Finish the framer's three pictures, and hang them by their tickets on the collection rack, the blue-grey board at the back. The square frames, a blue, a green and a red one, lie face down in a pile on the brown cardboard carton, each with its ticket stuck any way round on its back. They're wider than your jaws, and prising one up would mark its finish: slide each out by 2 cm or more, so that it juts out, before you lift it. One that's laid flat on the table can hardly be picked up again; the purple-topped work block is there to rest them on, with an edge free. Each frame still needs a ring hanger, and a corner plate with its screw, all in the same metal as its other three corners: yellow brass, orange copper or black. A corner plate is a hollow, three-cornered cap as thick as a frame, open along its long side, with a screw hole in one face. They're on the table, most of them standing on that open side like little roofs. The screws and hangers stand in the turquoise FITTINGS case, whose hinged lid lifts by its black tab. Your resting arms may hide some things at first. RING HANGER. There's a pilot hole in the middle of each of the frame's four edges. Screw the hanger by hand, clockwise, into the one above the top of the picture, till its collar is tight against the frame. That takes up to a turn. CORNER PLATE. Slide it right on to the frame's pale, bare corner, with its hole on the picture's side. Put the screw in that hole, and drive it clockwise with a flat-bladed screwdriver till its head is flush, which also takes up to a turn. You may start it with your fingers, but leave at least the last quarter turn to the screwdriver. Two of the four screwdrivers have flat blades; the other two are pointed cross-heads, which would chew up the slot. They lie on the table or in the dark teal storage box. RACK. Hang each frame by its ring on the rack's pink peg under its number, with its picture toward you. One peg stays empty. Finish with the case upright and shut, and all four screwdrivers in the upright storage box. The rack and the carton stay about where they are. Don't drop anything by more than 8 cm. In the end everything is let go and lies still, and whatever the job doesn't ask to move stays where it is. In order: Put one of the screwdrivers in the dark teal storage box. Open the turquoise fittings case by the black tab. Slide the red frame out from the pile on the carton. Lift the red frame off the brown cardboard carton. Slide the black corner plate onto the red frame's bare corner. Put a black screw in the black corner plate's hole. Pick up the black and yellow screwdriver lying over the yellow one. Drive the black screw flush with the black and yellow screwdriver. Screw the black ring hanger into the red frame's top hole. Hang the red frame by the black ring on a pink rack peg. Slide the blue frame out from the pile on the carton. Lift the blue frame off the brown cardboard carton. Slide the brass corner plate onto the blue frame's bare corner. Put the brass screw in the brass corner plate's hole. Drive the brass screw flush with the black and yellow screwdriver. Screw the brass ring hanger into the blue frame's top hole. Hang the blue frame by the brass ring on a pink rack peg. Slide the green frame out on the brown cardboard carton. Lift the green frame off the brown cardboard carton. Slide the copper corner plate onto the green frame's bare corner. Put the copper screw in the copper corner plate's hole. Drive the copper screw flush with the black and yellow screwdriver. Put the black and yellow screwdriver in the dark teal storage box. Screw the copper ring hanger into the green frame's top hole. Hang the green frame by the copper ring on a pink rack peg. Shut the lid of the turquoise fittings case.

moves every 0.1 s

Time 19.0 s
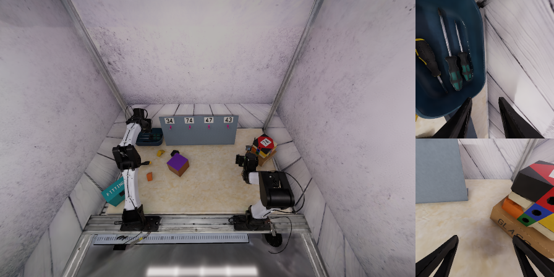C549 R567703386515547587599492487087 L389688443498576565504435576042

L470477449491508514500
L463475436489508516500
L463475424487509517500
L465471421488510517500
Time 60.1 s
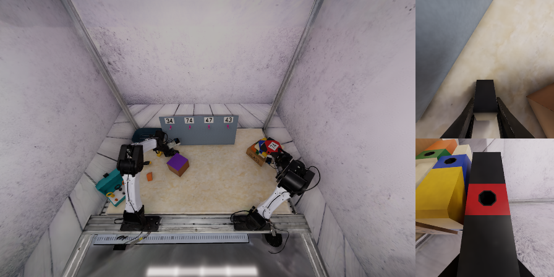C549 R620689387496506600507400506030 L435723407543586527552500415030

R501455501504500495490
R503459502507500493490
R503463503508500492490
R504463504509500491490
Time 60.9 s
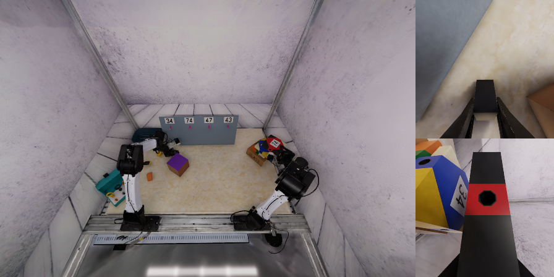C549 R621681388497504600505400505030 L435723407543586527552500415030

R500483501505500495490
R500495501502500498490
hold
hold
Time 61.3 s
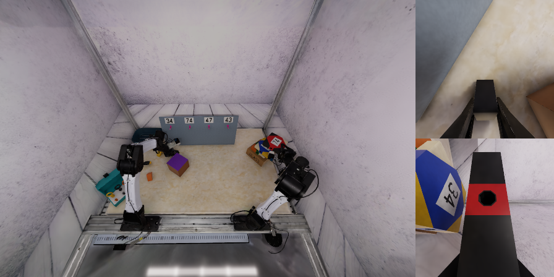C549 R621678388497501600501400501030 L435723407543586527552500415030

hold
hold
R499502500
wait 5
L498491497
L495483494
L493474492
L492467492500500500500
R493498501500497508490 L491465498503497501500
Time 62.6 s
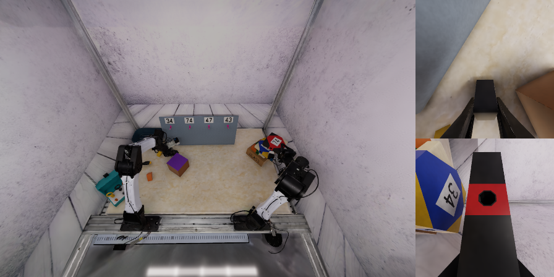C549 R621678388497501600502400501030 L435718404543587524553497415030

R486494503500495515490 L490467503505494503500
R466485506500490527490 L493469505508488505500
R449477508501486536490 L496470506510484506500
R435478503499484543490 L499467507513478505500
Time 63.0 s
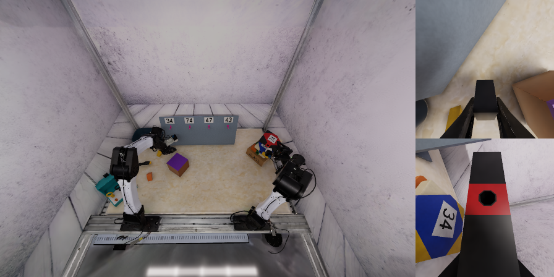C549 R610674391487499599526403502030 L433709404536587533561504421030

R431483498496484547490 L503464512517474504500
R435495492491486549490 L507458513521470500500
R440501490488487550490 L509452513524467497500
R446506489485489551490 L512450511526465491500
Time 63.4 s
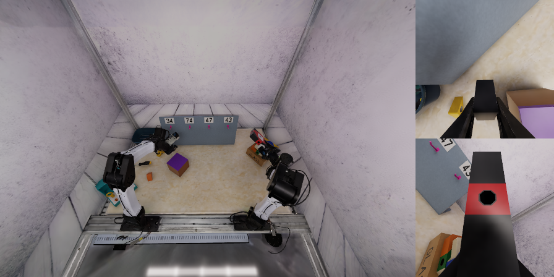C549 R587672389471497596565426517030 L438699402524582552577516439030

R449509489483490551490 L514449511527465487500
R454511490481492550490 L514454509527466482500
R457511491480493549490 L514457508526467478500
R460510493479495548490 L516461505524468474500
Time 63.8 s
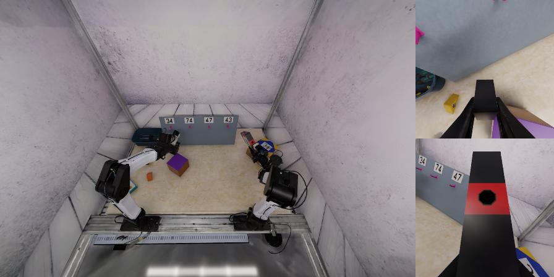C549 R569676386461500592588470538030 L446690399517568571593514465030

R461510494478495548490 L518461503523469471500
R462509496476495547490 L520464499522471468500
R463508498475495547490 L520466496521472465500
R462506501474496546490 L520470493519473463500
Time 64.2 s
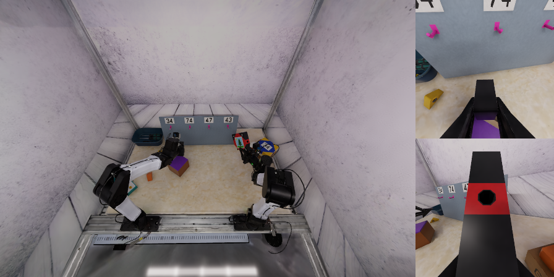C549 R555679385452503588586522546030 L455686395514554583599492488030

R461506503473496545490 L520472491518473460500
R458507505471495544490 L520474488517474457500
R457507508469494544490 L519476486517474455500
R454506513467494542490 L517476484516475452500
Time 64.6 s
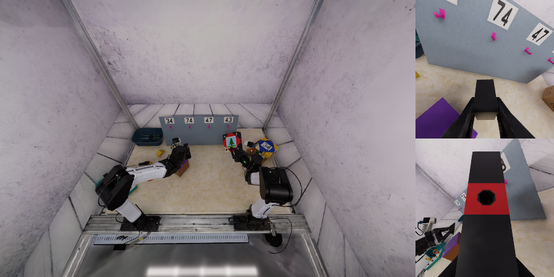C549 R538680386442505581562568540030 L465685388513541590591459505030

R451504517467493541490 L516475484516475449500
R445500516468493539490 L513477483515476447500
R441500515468492537490 L511479482515477446500
R439498511469491533490 L506483482513479447500
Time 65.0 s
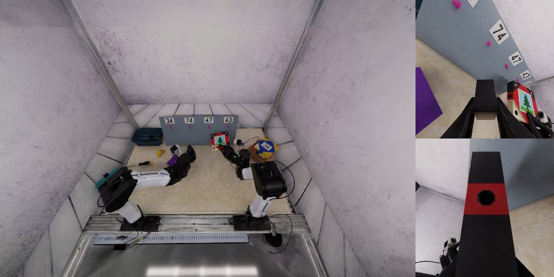C549 R518680389430506572526595518030 L474680381512525596560421513030

R439496510472491530490 L503486482512480448500
R445495506476492524490 L499488485510483454500
R450496504480492520490 L497489487509485459500
R463498503486495513490 L495494490507489470500
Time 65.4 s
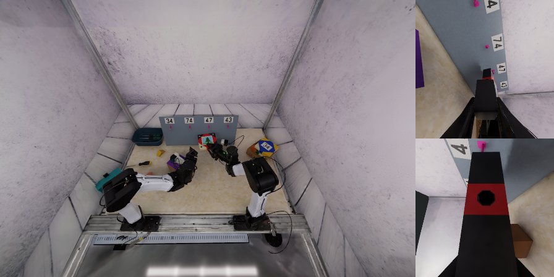C549 R498678389421504561501600496030 L477676375508514599522403511030

R473499503491496509490 L494498492505492479500
R487500505496499505490 L494502496504494488500
R496500506 L494503498503495493500
R500500507 L494504500502496496500
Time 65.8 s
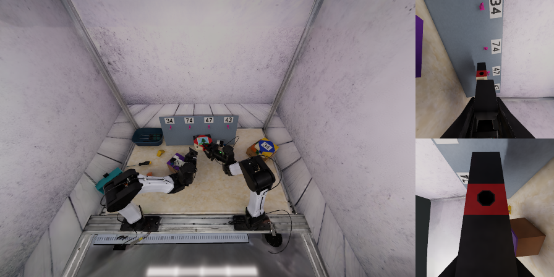C549 R493678388419504558495599487030 L477675374506510599509401509030

R501499507503502500490 L494504500501496498500
R501499507504502499490 L495505500501497498500
R501499507504502499490 L495505500501497499500
R501498505504502499490 L496505500
